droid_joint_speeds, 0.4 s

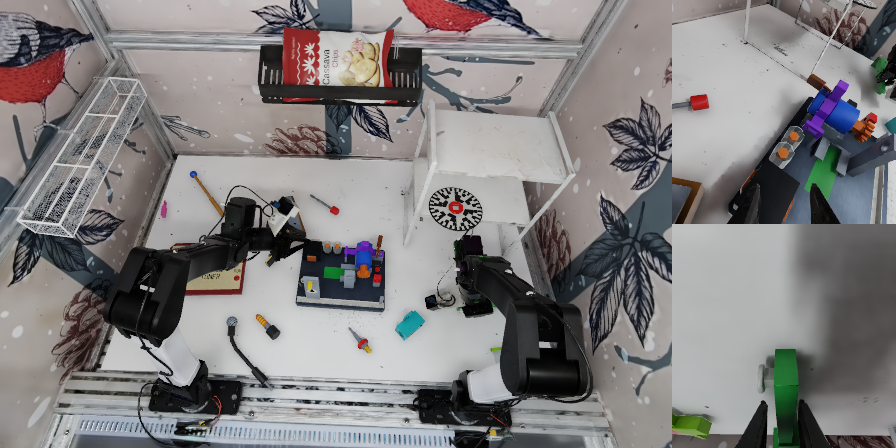R joints -1 86 43 -42 21 -97, 238 -366 26, 4 -35 -94, 99 10 1, 21. L joints -13 101 50 12 51 12, 371 84 109, 30 -86 -42, -84 -45 31, 32. Camera -108 -19 932, 54 2 -84, 4 -100 0

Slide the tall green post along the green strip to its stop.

[0.00, 0.00, 0.00, 0.00, 0.00, -0.01, 1.00, 0.00, 0.00, 0.00, 0.00, 0.00, 0.00, 0.67]
